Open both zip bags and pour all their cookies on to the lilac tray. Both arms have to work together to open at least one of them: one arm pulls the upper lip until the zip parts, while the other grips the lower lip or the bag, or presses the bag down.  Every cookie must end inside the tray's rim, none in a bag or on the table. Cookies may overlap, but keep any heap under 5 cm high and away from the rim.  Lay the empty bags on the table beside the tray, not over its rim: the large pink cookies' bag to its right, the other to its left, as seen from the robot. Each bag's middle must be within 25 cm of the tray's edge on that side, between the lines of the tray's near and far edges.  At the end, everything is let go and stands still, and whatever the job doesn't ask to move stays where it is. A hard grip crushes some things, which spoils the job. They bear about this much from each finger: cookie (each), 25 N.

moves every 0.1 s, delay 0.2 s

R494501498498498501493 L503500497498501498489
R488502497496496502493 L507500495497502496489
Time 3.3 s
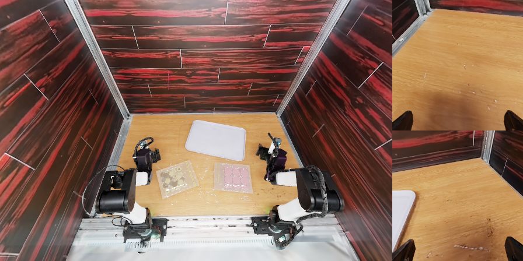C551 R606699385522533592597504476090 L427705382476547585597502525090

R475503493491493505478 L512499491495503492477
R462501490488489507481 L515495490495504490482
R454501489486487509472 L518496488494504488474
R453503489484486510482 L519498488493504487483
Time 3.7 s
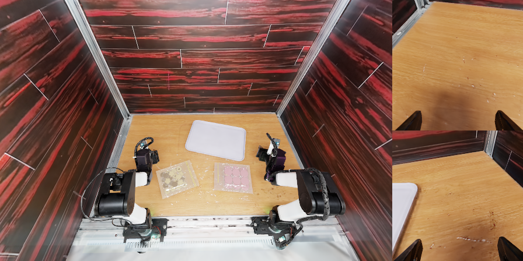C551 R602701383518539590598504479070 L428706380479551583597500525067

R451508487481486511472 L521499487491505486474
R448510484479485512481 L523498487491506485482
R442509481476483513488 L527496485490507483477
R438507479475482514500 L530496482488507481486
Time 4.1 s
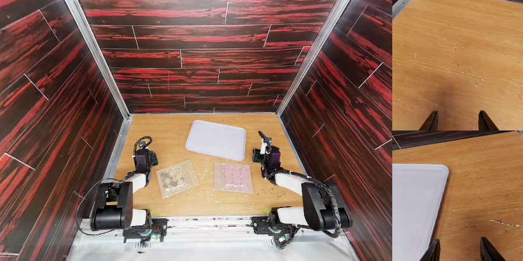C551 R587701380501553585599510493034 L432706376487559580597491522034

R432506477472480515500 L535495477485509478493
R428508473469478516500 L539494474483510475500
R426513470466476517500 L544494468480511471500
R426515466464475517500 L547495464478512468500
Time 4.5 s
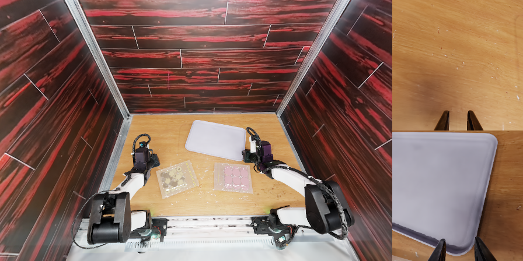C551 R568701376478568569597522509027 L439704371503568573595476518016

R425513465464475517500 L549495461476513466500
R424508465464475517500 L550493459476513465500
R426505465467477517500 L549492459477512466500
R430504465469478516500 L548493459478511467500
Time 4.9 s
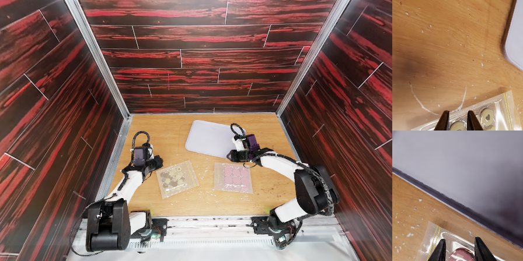C551 R548705371456580541590539521027 L450703364527575560589456515016

R435504466471481515500 L546497461480510470500
R439503469474483513500 L545501463482510473500
R443502472477485512500 L537504469485508479500
R446501473479486511500 L529507473487506483500
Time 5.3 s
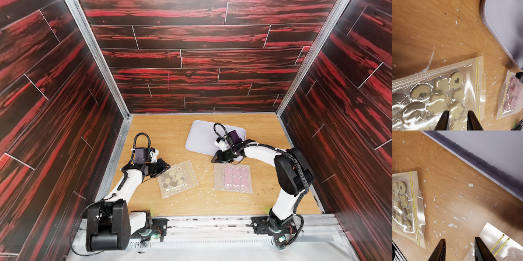C551 R523709363438578502576560527027 L464702353557572539572433518016

R458499478482489509500 L518502483492504489500
R468498481485492507500 L512499490495503492500
R482496486489496505500 L509498494498502495500
R490495490492498503500 L507499495498502496500
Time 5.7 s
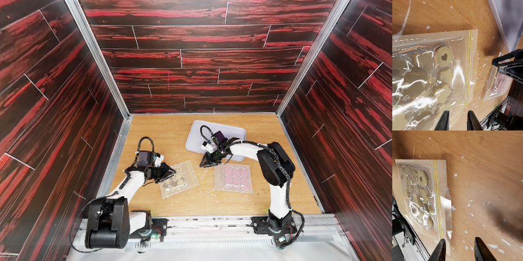C551 R508711358432571481566570526027 L471704346568567528563426523016

R495495493494498502500 L506499496498502497500
R496496495495498502500 L506499496498502497500
R496497495495498501500 L505500496499502497500
R497498495495499501500 L503500497
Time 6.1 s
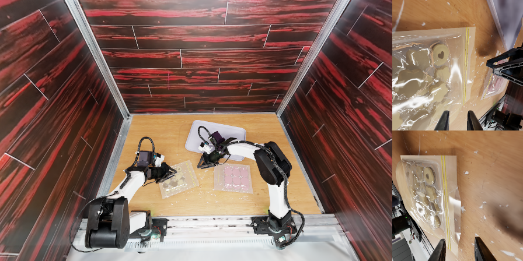C551 R505711357431568477564573524027 L472704346570566528562425523016

R498499495496499501500 L501500498
R498499495
R499499497
hold
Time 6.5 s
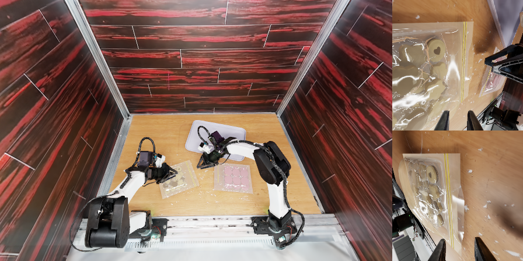C551 R504710356430567474563574522027 L473704345572565526560424523016

hold
hold
hold
L503506501
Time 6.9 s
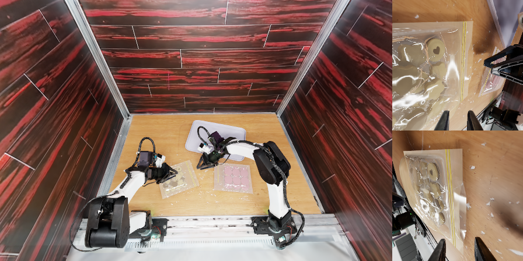C551 R504710355430566473563575521027 L473704345572564526560424523016

L507512503
L505518502
L501520503
R495497502 L492516503
R491494502 L486515501501498502500
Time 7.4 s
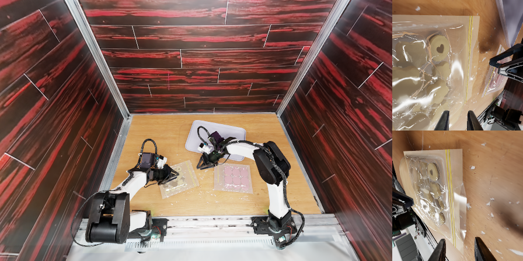C551 R504710355430566473563575521027 L475708344573564524560423523016

R485503499 L479515496499498504500
R483513494 L474514493498498505500
R483522493 L479514492497498506500
R485523495 L486514490495499506500
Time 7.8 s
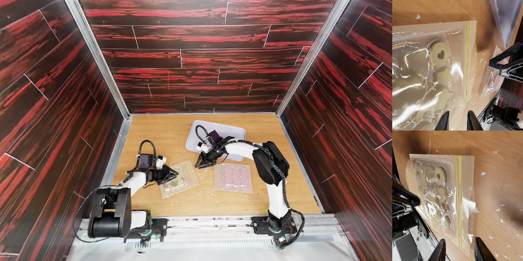C551 R502708356429566474562575522027 L474708345576560526557420519016

R492516499 L492514491495499506500
R498510502502502499500 L492514491494498506500
R502507503502502499500 L493514492494498506500
R502508502502501498500 L493514492494498506500
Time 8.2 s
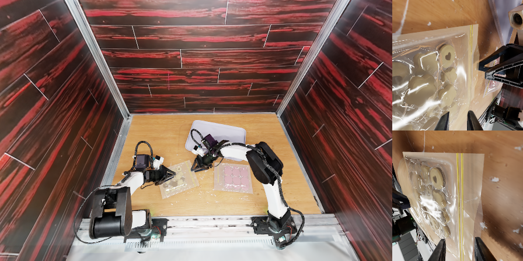C551 R496713353430565471562576521027 L470709345576559528557419517016

R502507501 L493513493494498506500
R502507501 L493513493494498505500
R503507500 L493513493494498505500
R503506499 L493513493494497505500
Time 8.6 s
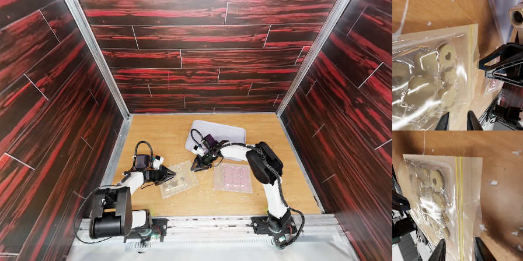C551 R496714354430565472562576521027 L470709345576559527557419517016

R502504499 L493512494494497505500
L494512494494497505500
L494512494494497505500
L494512494494497505500
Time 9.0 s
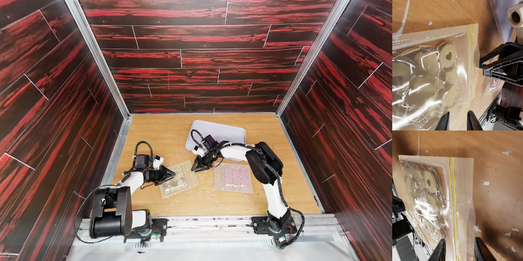C551 R496715354430567474563574521027 L470709345576559527557420517016

L494512494494497505500
L499512496494497505500
L504513498494497505500
L507514501495497505500
L511513502496498504500
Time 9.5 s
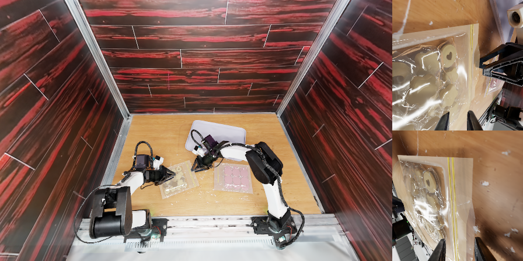C551 R496715354431567474563574521027 L470709345575560527557420518016

R499499499 L507513501496498504500
R498499499 L502513499495497504500
R498500499500500501490 L498513498495497505500
R498501499500500501490 L498513497496497505500
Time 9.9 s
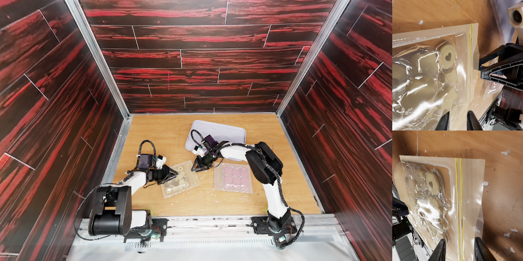C551 R496715354431567474564574521027 L473709346576560526557420518015

R498502499500500502483 L498513497496497505500
R498501499500499503488 L497513497496498505500
R496498499500499504489 L495513496496498505500
R495497498499499504494 L493513495496498506500
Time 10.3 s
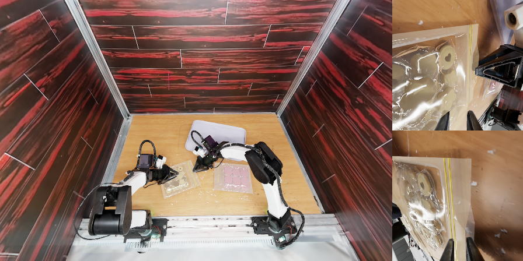C551 R498717354432569475566572521009 L474709346576560527557420519015

R497491499499499503494 L491513494496498506500
R498485499499500503494 L490512494497498505500
R497478499498500503495 L490512494497498505500
R496471499498500502495 L491512494496498505500
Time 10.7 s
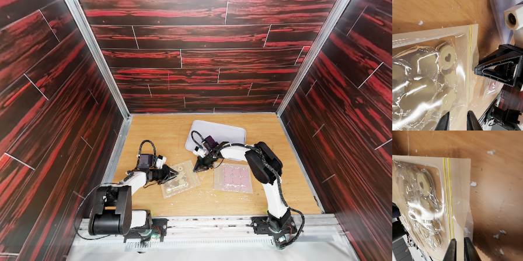C551 R498718354432569475565573523006 L473709346576560527557420519015

R496471499 L493512494496498506500
R497473500 L493512494496498506500
R498478499499502502509 L493512494496498506500
R498481500499502502514 L493512494496498506500
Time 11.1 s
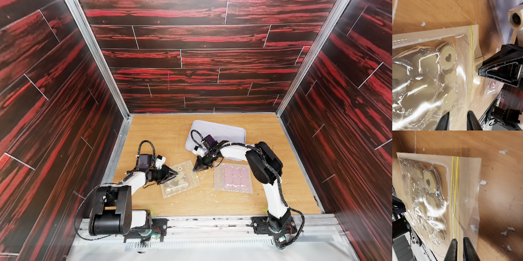C551 R497716354432568473564573523005 L473709346576559527557420518015

R498482500 L493512494496498506500
R498482500500501502496 L493512494496498506500
R498482501501501502490 L493512494496498506500
R497485501 L494512494496498506500
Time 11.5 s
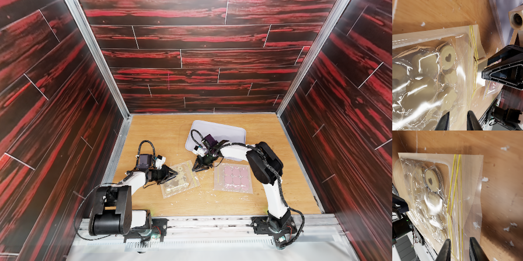C551 R497714353432568473565573521014 L473709346576559527557420518015

R498491502 L493512494495498506500
R499497502 L493512494496498506500
R499499502 L493512494496498506500
R499499502500499501512 L493512494495498506500
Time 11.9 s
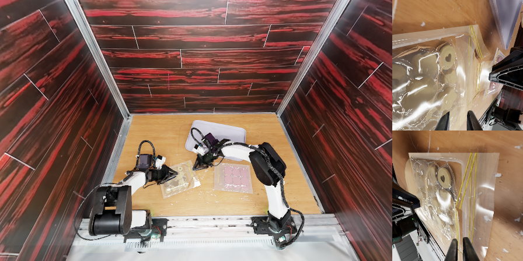C551 R497710353431567474564574521004 L473709346576559527557420518015

R500499502500499501512 L493512494495498506500
R509494505500499501507 L495510495495498506500
R519490507 L496507495495498505500
R538488504500504500500 L503493497495498506500
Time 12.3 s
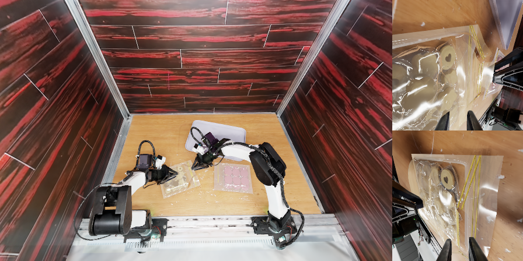C551 R496709353430567473563574521016 L473709346576559527557420518015

R553486503501509501500 L510480499496498506500
R572488494501515501500 L528477503497504506510
R579493490502519502500 L546475509498510503510
R581498490502522502500 L566474518501518501507
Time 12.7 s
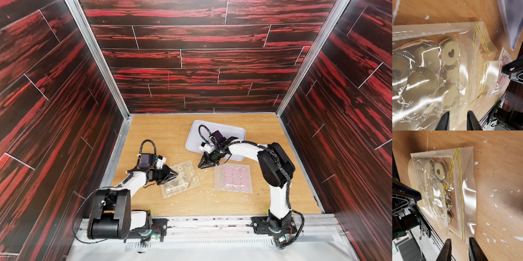C551 R508705354429567477565574516016 L474709345572566524562424522017

R580499492502523502500 L578474523502522501500
R569503495502520502500 L583478524503524501500
R561510494501516502500 L584481523503524500500
R544518493501509501500 L571495517502518498500
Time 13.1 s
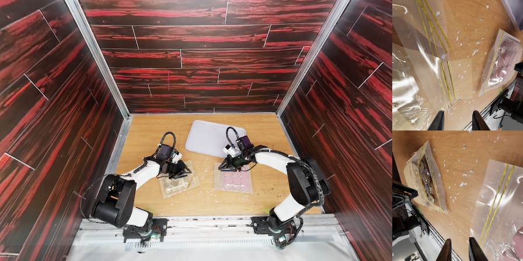C551 R532703350425566494566575502016 L490706346570571508570430513026

R534524491500504501500 L558507510502513497500
R520524491 L544516503502507496500
R513523493 L541516505504503495500
R506519494 L539508509506501492500
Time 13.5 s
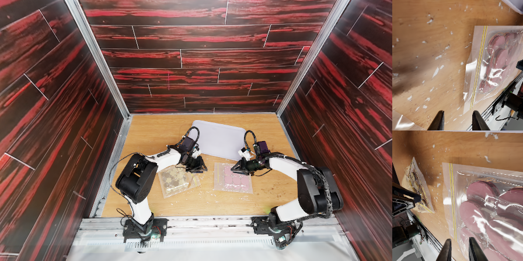C551 R549705350425566507565575491016 L512708351566574492574433498026

R503516494 L537503511506500491500
R503513494 L529496511506500491500
R503513493 L523490510505500492500
R503513493 L518489507504500493500
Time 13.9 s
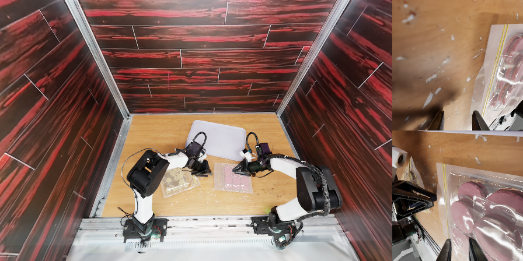C551 R552708349424564508564577494016 L519718350565576490576435496026

R503513493 L516490506503501494500
R504513494497500498500 L515489505502501494500
R504513494497501497500 L515490504502501494500
R504512494497501496500 L514490504502501494500
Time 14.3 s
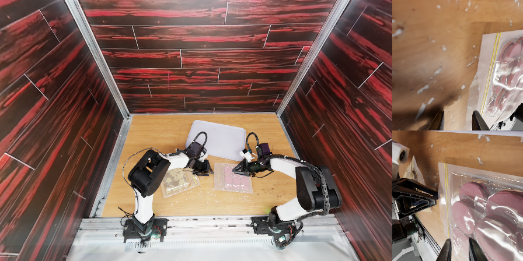C551 R552708349422562508562578495016 L521718351566575492575434496026

R505512494497501495500 L511490503502501495500
R505512494496501495500 L508490503501501495500
R505512494496501494500 L505492502501501497500
R505512494496501494500 L502495500
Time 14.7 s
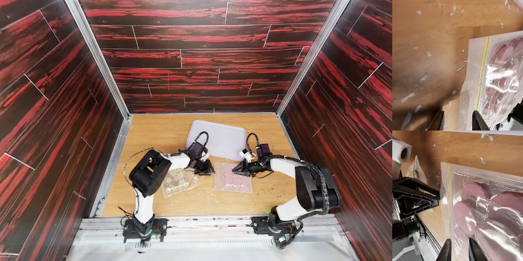C551 R551708349421561508560580496016 L523717352568573493573432494026

R505511495496501495500 L500498500
R505511495497501495500
R505511495497501495500
R505511495497501495500
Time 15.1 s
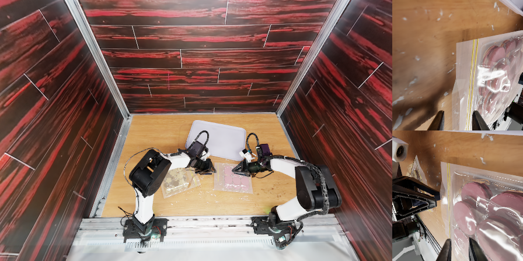C551 R551708349421561508560580496016 L525716352569572493572430494026

R505511495496501495500
R505511495496501495500
R505511495496501495500
R499511497496501495500
R494512499496501495500
R489512501496501495500
R484512503497501495500
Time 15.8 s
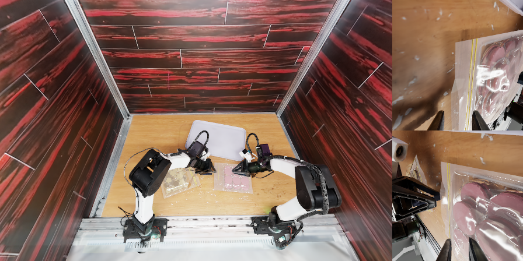C551 R551708349421560508560580496016 L525716352569572493571430494026

R485511504497502494500
R488511506497503494500
R495511506497504493500 L501499500
R500512505497504493500 L502499500
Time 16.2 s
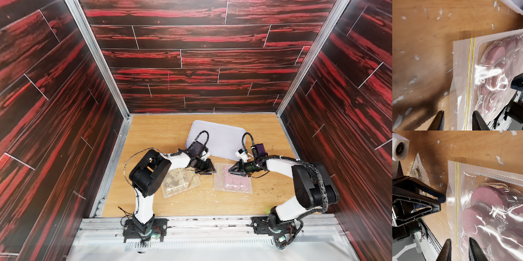C551 R546709349420559506559580496016 L524716352569572492571430493026

R503511504498504493500 L502501500500500500488
R503511504498503493500 L501502500500500500488
R503511504498503493500 L500505500500500500478
R504511503498503493500 L499507500500500500485
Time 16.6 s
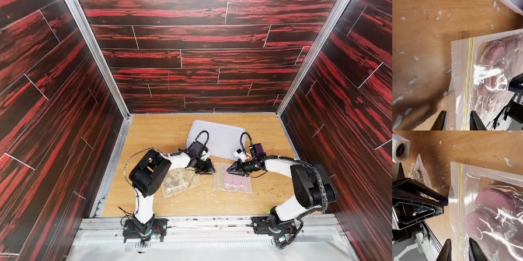C551 R544709350420559506559581495016 L525716352569572492571430493018

R506511503498503492500 L499506500
R508511503498503492500 L499505500
R510511503498503493500 L498499500
R512511503499503493500 L497492500
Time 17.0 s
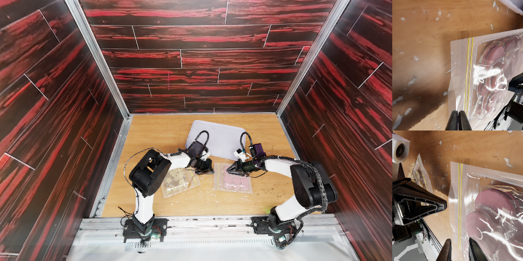C551 R544709350420559506559581495016 L525716352569572492571430493000

R511511502499502493500 L499485499
R511511502499503493500 L501479499
R510511502498503493500 L502480501
R509511502498503492500 L501486501
R509511502498503492500 L499494499499499499514
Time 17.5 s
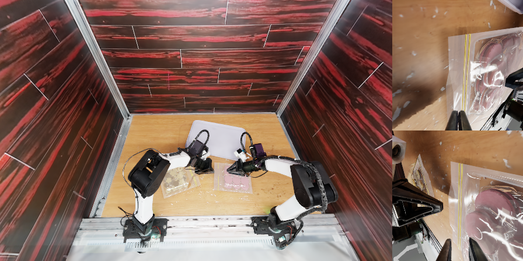C551 R544709350419559506559581496016 L524713352569572492572431493000

R509511502498503492500 L499497498499499500509
R509511502498503492500 L499496499499499499506
R509511502498503492500 L499496499
R509511502498503493500 L499497499
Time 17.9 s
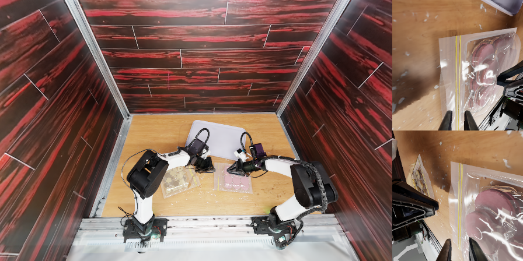C551 R544709350419559506559581496016 L525711352569572492572431493009

R509510502498503493500
R509510502498503493500 L499501498
R509511502498503493500 L497501498499500501507
R509510502498503493500 L496500499500500501507
